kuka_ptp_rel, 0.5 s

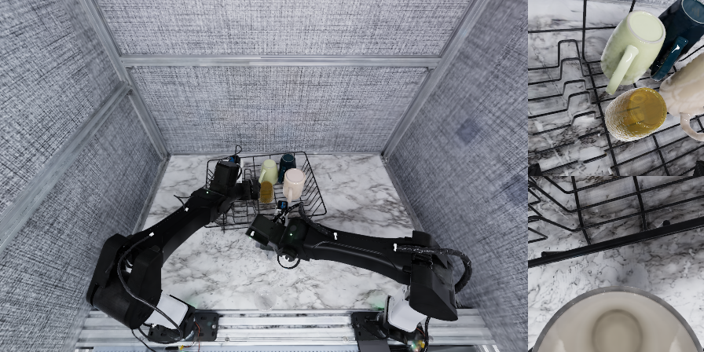R joints 64 103 79 -46 23 67, 234 30 126, 50 9 -86, -8 -98 -15, 79. L joints -22 89 60 -12 2 -21, 406 129 176, 69 -33 -64, -18 -94 28, 95. Camera -61 65 795, 64 0 -77, 0 -100 0

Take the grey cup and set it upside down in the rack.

R: PTP_REL {A1 -10.19, A2 -2.16, A3 6.12, A4 -4.05, A5 -21.70, A6 2.66}
R: GRIP(38.0)
L: PTP_REL {A1 9.25, A2 -14.43, A3 -21.37, A4 25.97, A5 17.19, A6 -1.15}
L: GRIP(95.2)
